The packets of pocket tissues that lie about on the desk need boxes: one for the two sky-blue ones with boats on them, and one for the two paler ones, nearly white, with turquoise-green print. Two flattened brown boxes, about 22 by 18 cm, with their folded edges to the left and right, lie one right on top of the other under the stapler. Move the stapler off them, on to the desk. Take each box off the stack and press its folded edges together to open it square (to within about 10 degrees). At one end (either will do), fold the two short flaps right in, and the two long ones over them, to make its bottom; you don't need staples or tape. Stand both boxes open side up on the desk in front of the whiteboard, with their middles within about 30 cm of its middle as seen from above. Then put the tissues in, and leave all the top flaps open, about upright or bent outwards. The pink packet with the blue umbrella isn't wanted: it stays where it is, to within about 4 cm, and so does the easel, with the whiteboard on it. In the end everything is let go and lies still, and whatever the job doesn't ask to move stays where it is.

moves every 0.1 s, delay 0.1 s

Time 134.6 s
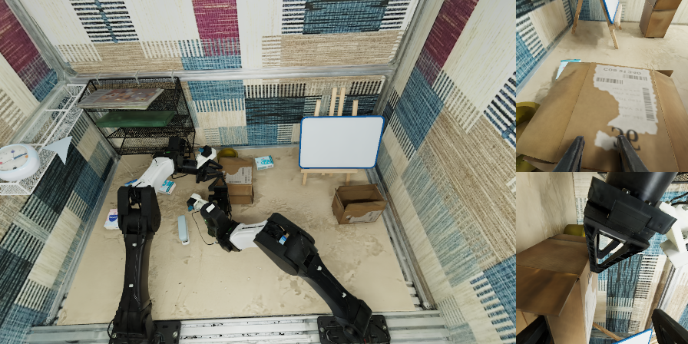C552 R462701393500509600499400509093 L459703411591538514515502401029

R504506512504501500495 L491503498498498502500
R503500516504501501500 L492503498498499502500
R501499515504500501494 L494503498498499502500
R500500512503499500494 L496503499498499502500
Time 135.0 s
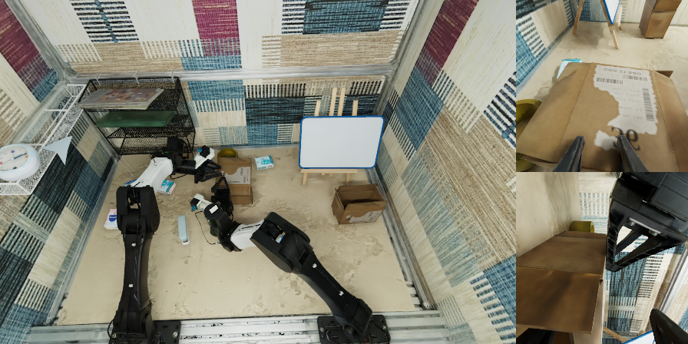C552 R464705396502507600499400507088 L458703411592538514515501401029

R498501509 L498503499498499502500
R498502508 L499503499498499502500
R497502507 L499503499498499502500
R498502508 L499503499498499502500
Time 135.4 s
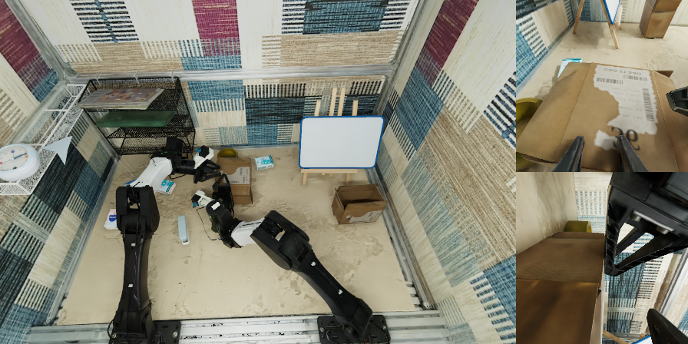C552 R464705400502505600500400505083 L457703411592538514515501401029

R498502506501499499500 L499503499498499502500
R498503503 L499503499498499502500
R498504500 L499503499498499503500
R498504499 L499503499498499503500
